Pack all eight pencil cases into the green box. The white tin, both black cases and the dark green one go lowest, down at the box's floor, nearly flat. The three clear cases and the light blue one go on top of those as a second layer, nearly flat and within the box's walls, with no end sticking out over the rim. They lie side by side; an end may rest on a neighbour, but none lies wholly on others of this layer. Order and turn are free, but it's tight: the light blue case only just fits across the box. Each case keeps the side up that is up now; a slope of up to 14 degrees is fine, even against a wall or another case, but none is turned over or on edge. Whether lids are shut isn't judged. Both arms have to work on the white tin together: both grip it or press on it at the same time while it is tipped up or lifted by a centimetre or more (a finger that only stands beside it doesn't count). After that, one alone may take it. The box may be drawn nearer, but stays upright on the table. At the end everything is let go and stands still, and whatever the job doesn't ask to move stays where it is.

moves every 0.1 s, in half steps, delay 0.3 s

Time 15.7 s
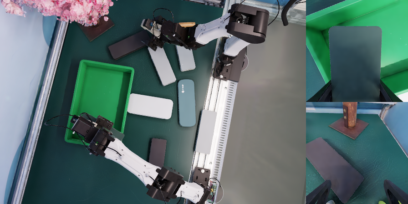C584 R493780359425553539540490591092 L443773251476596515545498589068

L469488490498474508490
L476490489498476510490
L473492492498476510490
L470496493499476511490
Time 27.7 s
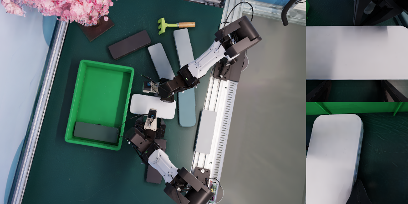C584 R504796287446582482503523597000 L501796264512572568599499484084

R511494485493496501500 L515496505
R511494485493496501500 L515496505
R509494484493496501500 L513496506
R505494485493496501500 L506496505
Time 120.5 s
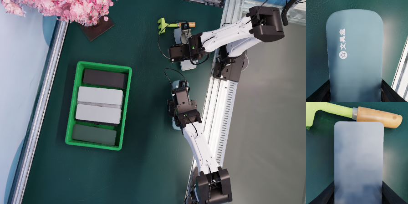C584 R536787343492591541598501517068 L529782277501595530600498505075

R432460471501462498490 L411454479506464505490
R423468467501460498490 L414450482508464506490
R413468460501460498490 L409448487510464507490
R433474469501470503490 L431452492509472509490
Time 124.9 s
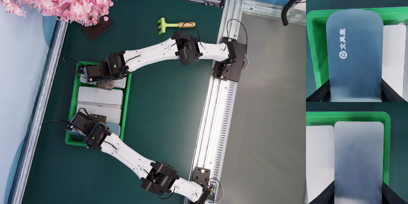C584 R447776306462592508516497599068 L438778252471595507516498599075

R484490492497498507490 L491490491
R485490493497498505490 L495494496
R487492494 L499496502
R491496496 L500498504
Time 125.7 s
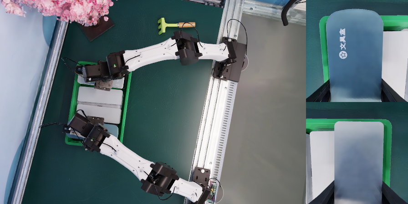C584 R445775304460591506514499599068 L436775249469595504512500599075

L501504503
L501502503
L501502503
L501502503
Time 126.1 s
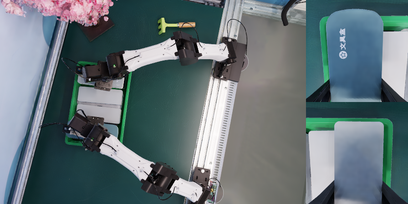C584 R444775304460591506514499599068 L436775249469595504512500599075

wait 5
L495502502502500514490
L490506502504498528490
L494514499506498534490
L488492501508498539490
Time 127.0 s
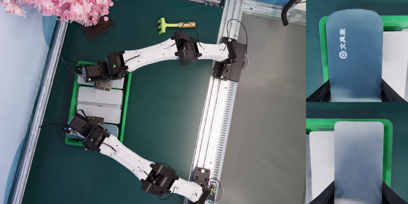C584 R444775304460591506514499599068 L436776249468595504512500599075

R498510508499500502490 L480468510511498538490
R496520514 L482466510510498531490
R498538514 L496468505509498524490
R498546514 L510470498505498518490
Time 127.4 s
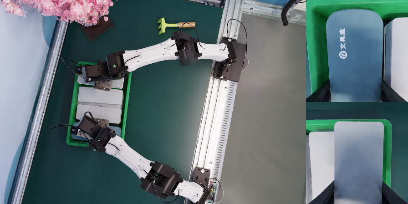C584 R444775304460591506514499599068 L438786247462592503512502599075

R496542509499500506490 L513472495503498512490
R493532501498500508490 L513476495502498510490
R488516497498500510490 L512486492501498498490
R492510498498500508490 L512494488500496491490
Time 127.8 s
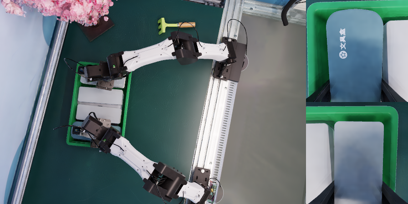C584 R446786307463593507514498599068 L438786248456589505512501599075

R500508500 L509502489499496484490
R505506503 L508512493497498477490
R508504502500500500514 L505524494497498477490
R508504502500500500507 L505530489497498477490
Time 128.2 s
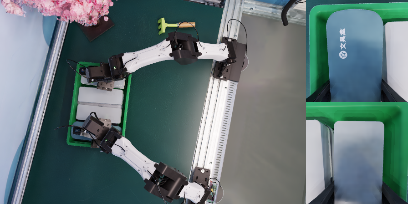C584 R444788306460591506514499599068 L439785248457590505512500599075

R508490502 L506522487499496484490
R505472503 L502510490502496492490
R502440501 L502500492502498496514
R502414501 L501498494501498498507
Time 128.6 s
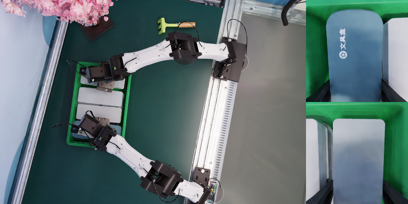C584 R445789306460592506514499599075 L438788248465594503512501599075

R514394509499498506500 L501482494
R534394518499496506500 L499468493
R540422518 L499470493
R552432531500496504500 L502458492
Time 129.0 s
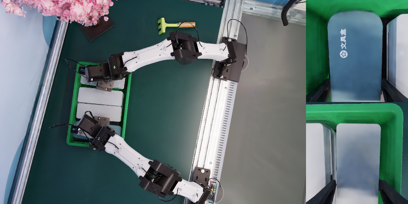C584 R444781306459591506514500599075 L439788248466594503512501599082

R562444537500496504500 L504446491
R573454542500496504500 L504434491
R564446543499496511500 L511430481502500501500
R558442542499494517500 L523434469501504503500
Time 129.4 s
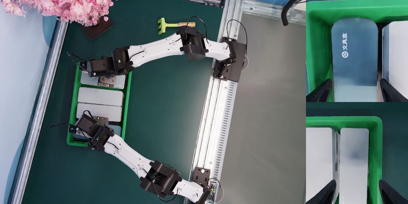C584 R454774311461592506512498599075 L438782249466594503512501599082

R562448542499494517500 L532430460502508505500
R564454543499494517505 L542424442505510509500
R562458542499494517505 L547426431505512513500
R562462542499492517500 L549434428505514513500
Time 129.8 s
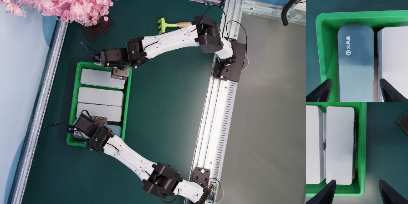C584 R465770317459591506511498599075 L439777247466594503513501599082

R560466541498492514500 L546444429506516516500
R560470541498492514500 L544454432508516517500
R559472538498492514500 L547462431508516517500
R546478525499492513500 L533466452507514514500
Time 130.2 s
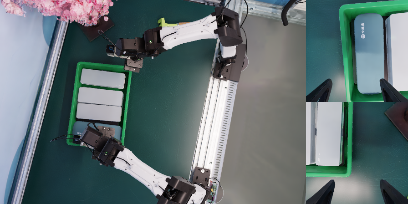C584 R477766325456590506510498599079 L448769235464593505518501598082

R544478525499492513506 L531466452508516517504
R547480526499492513506 L537472449508516517500
R562482533499494511500 L551478433507516514500
R549480527499494511500 L538474447505514513500
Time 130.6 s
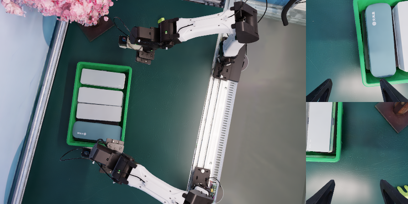C584 R486764331453588505509499600082 L455765226460591509523500597083

R545480523499492511500 L535472452506516516500
R549488523500492509500 L540482450506518516500
R560494528498492508500 L553490437507516514500
R543492517498492508500 L538488456506514511500
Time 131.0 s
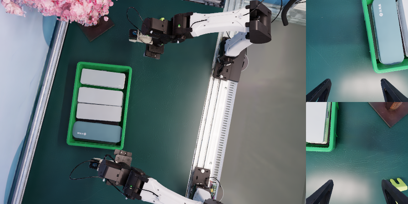C584 R496763338450586505508499600085 L462763214457589512528500596085

R535490514498492508500 L529484465507514514500
R533494509499490506500 L528490473506516511500
R537498510498492504500 L536498466505514509500
R535496510498492504500 L532494469504514511500
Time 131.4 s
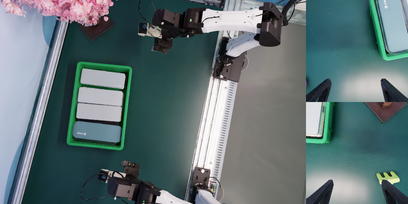C584 R502762342447585505508499600085 L468762206454587515531500595085

R527496504498492504500 L525494483505512509500
R525502498498492504500 L524500487503512508500
R523504497497494503500 L522502490504512506500
R523504497497494503500 L521504488504510506500
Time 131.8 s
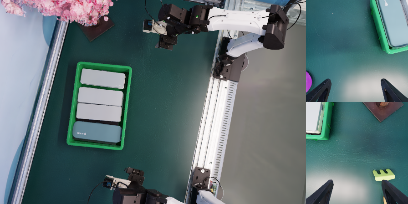C584 R506761345446584504506499600085 L472761200452586517534500594085

R521502498498494504500 L518502489505510509500
R519504498498494504500 L519502491505510509500
R519504498498494504500 L519502491505510509500
R514502498 L513498495505508509500
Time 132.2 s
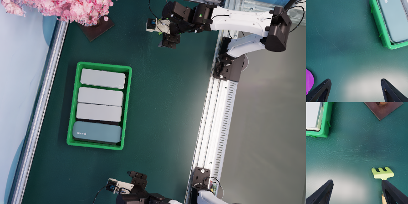C584 R509762346445583503505499600085 L474762198452586519536500593085

R511500496 L509496500505508509500
R507498494 L507498503503506508500
R506498492 L505498503504506506500
R506500492 L505498503504504506500
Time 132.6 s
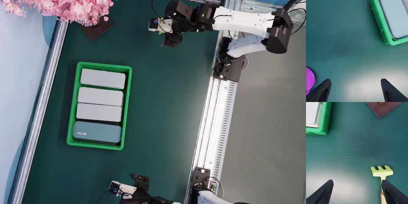C584 R511762347445583503504499600085 L475763196452585520538499592085

R505500494 L505498503504504506500
R504498495 L505496504504504506500
L501496503502502505500
L497498501
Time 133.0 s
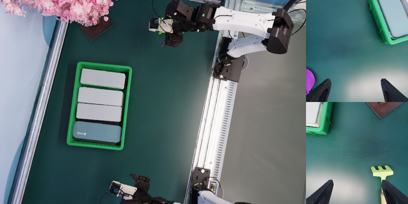C584 R511763347444583502503500600085 L476763196451585522539499592085

hold
hold
hold
hold
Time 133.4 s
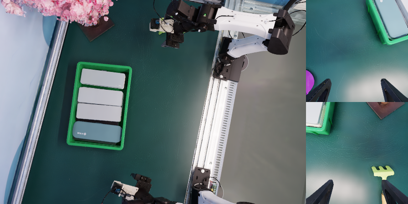C584 R511762346444583501502500600085 L476762196449583523541499591085

hold
hold
hold
hold
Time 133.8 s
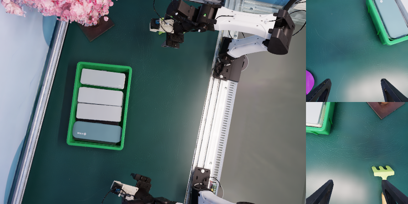C584 R511762346444583501502500600085 L476762196449583523541499591085

hold
hold
hold
hold
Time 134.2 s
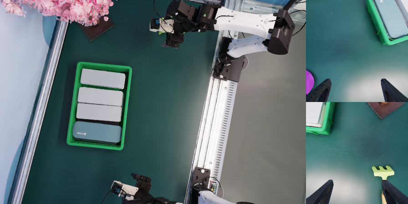C584 R511762346444583501502500600085 L476762196449583523541499591085

hold
hold
hold
hold
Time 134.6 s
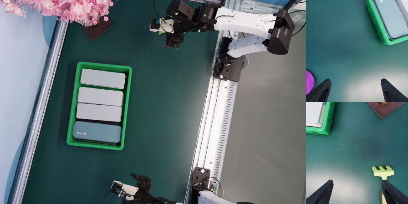C584 R511762346444583501502500600085 L476762196449583523540499591085

done
